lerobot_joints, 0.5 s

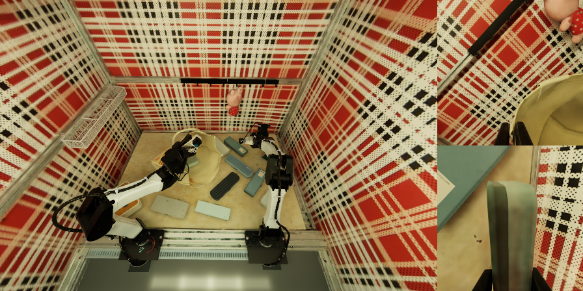R joints -2 124 97 -19 -8 -94, 583 -303 112, 69 11 -72, 72 3 70, 30. L joints -40 83 53 36 -33 48, 396 86 338, 99 -15 8, -5 -71 -71, 5. Camera -121 -65 895, 64 0 -77, 1 -100 1
{"right_j1.pos": -1.6, "right_j2.pos": 123.8, "right_j3.pos": 96.9, "right_j4.pos": -18.7, "right_j5.pos": -8.0, "right_j6.pos": -93.7, "right_grip.pos": 34, "left_j1.pos": -40.4, "left_j2.pos": 82.7, "left_j3.pos": 52.9, "left_j4.pos": 35.8, "left_j5.pos": -33.1, "left_j6.pos": 48.5, "left_grip.pos": 5}

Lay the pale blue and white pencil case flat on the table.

{"right_j1.pos": -4.0, "right_j2.pos": 136.0, "right_j3.pos": 108.6, "right_j4.pos": -14.7, "right_j5.pos": -6.4, "right_j6.pos": -89.5, "right_grip.pos": 0, "left_j1.pos": -40.9, "left_j2.pos": 83.1, "left_j3.pos": 52.7, "left_j4.pos": 35.1, "left_j5.pos": -32.6, "left_j6.pos": 48.1, "left_grip.pos": 0}
